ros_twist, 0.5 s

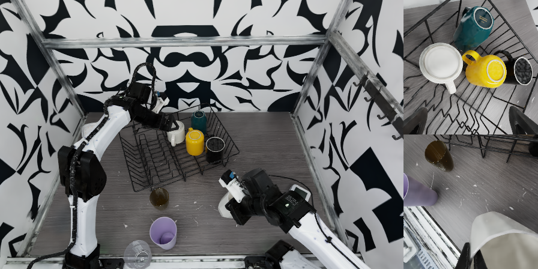R 154 -150 176, 30 50 -81, 68 -71 -19, 8. L 487 76 192, 29 -55 -79, -46 -80 39, 95. Camera -121 -56 889, 63 -1 -78, -1 -100 0

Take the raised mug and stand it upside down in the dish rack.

right_twist: {linear: {x: 0.035, y: 0.048, z: 0.030}, angular: {x: 0.40, y: -0.06, z: 0.01}}
right_gripper: {position: 0.000}
left_twist: {linear: {x: -0.101, y: 0.016, z: 0.044}, angular: {x: -0.37, y: 0.29, z: 0.13}}
left_gripper: {position: 0.096}
